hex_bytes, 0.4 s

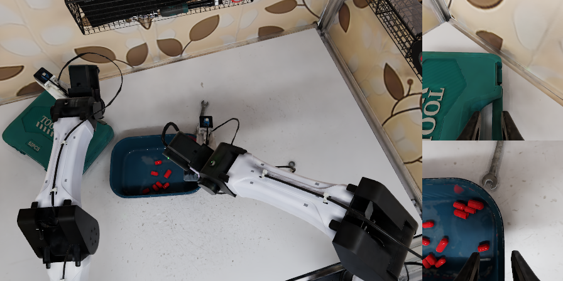R -25 704 217, -13 92 38, 99 12 5, 36. L -398 698 389, -66 63 41, 53 1 85, 27. Camera 768, 0 93 37, 100 0 0

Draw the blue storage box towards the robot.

8008008008008008009EA7DD8168037F87F97FDB9A
